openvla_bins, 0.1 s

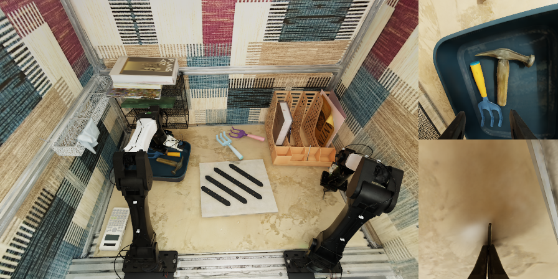R 556 239 938, 1 65 76, 87 36 -33, 3. L -204 41 959, 14 49 86, -32 84 -43, 50. Camera 885, -1 -65 -76

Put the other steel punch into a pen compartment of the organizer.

128 122 120 127 128 128 0 128 128 128 128 128 128 135
